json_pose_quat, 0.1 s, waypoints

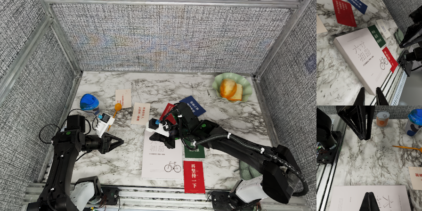R 198 59 197, -1 83 -56, 100 0 -2, 0. L 185 197 182, 28 -81 -51, -54 -57 62, 14. Camera -132 24 933, 56 2 -83, 4 -100 0
{"right": {"position": [0.198, 0.059, 0.197], "rotation": [0.338, -0.627, -0.622, -0.327], "gripper": 0.000}, "left": {"position": [0.185, 0.197, 0.182], "rotation": [0.423, 0.847, -0.187, 0.261], "gripper": 0.014}}

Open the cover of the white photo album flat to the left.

{"right": {"position": [0.197, -0.002, 0.156], "rotation": [0.338, -0.628, -0.621, -0.326]}, "left": {"position": [0.191, 0.180, 0.160], "rotation": [0.399, 0.892, -0.121, 0.174]}}
